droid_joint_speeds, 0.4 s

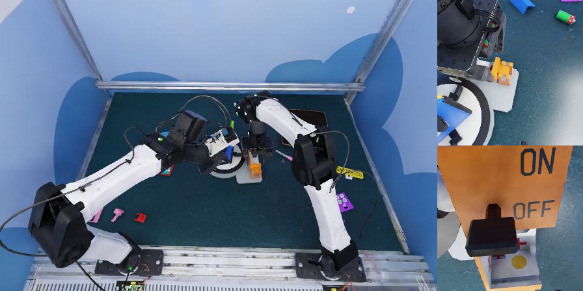R joints 32 135 121 -91 -5 27, 337 -95 82, -28 -5 -96, 4 -100 4, 51. L joints -37 82 64 -30 25 25, 267 18 207, 24 -70 -67, -95 -32 0, 9. Camera -123 27 847, 57 2 -82, 2 -100 0

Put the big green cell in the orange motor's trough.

[0.00, 0.01, 0.01, -0.01, 0.00, 0.00, 0.44, 0.00, 0.00, 0.00, 0.00, 0.00, 0.00, 0.90]
